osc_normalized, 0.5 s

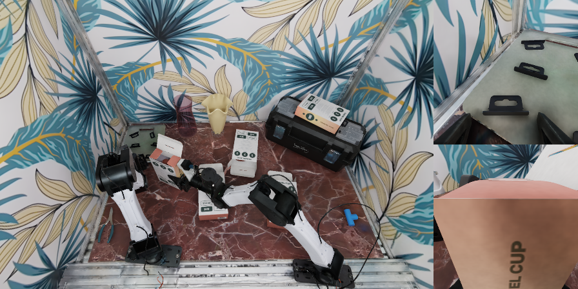R 301 279 109, 36 93 -3, 93 -36 -1, 56. L 394 531 19, 72 55 -42, 60 -80 -2, 73. Camera -135 55 883, 61 6 -79, 10 -100 0

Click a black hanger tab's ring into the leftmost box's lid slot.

[0.000, 0.000, 0.000, 0.000, 0.000, 0.000, -0.21, 0.000, 0.001, -0.019, 0.000, 0.000, 0.000, -0.64]
